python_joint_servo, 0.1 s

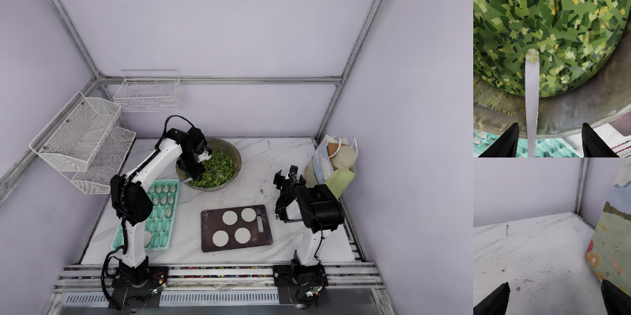R joints 6 105 24 68 25 4, 412 -328 83, 92 -33 -19, -33 -94 2, 93. L joints -26 118 117 -85 0 15, 366 121 152, 5 -4 -100, -66 -75 -1, 59. Camera -131 -60 876, 64 -1 -77, -1 -100 0
right.servo_j([0.100, 1.832, 0.427, 1.193, 0.441, 0.070])
right.gripper.move(0.093)
left.servo_j([-0.455, 2.065, 2.040, -1.482, 0.001, 0.266])
left.gripper.move(0.059)

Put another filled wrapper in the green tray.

left.servo_j([-0.541, 1.997, 2.000, -1.520, 0.002, 0.174])
left.gripper.move(0.061)
